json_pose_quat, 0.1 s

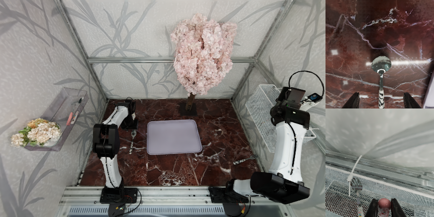R 269 -549 388, 26 -83 -49, -96 -29 -1, 16. L 381 279 74, -2 0 -100, -2 -100 0, 57. Camera -101 56 890, 64 0 -77, 0 -100 -1
{"right": {"position": [0.269, -0.549, 0.388], "rotation": [0.298, 0.691, -0.515, 0.409], "gripper": 0.016}, "left": {"position": [0.381, 0.279, 0.074], "rotation": [0.001, -1.000, 0.010, 0.010], "gripper": 0.057}}

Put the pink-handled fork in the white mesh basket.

{"right": {"position": [0.271, -0.546, 0.394], "rotation": [0.277, 0.680, -0.522, 0.433], "gripper": 0.000}, "left": {"gripper": 0.058}}
